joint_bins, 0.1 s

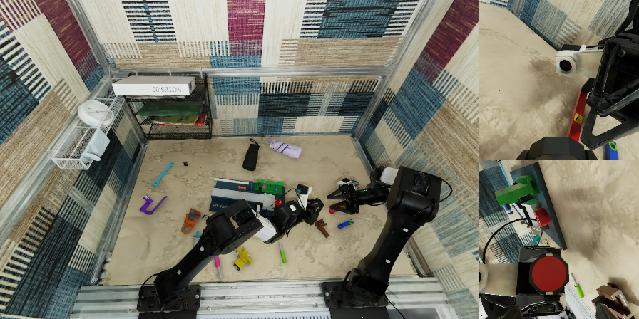R joints -27 124 77 -86 -58 -28, 305 -297 78, 5 92 -39, -37 -34 -86, 54. L joints -62 139 76 55 -2 -29, 304 -239 65, 51 -85 -16, -71 -51 49, 36. Camera -109 69 863, 63 0 -78, -2 -100 -1

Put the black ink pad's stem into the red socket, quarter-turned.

131 127 124 135 125 133 156 128 128 127 127 128 127 85
